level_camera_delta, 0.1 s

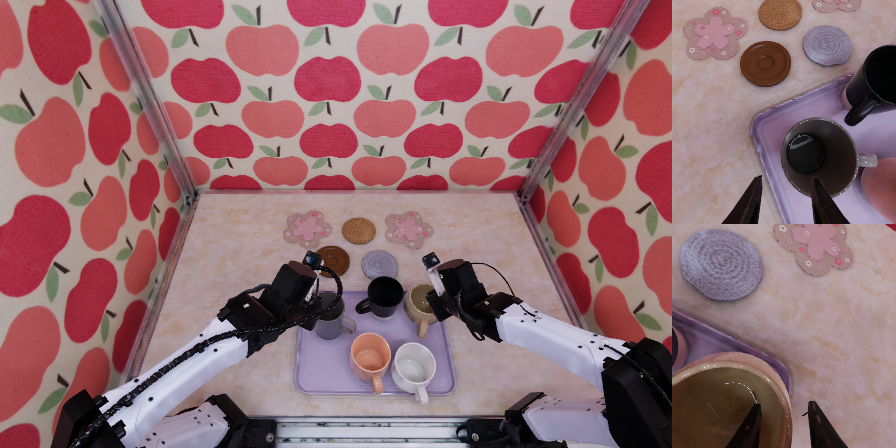R 260 789 436, -6 76 64, 88 -26 39, 35. L -60 712 377, 28 75 60, 91 0 -42, 36. Camera 882, 0 77 64, 100 0 0

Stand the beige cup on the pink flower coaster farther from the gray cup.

R500500500500500500465 L500500500500500500499
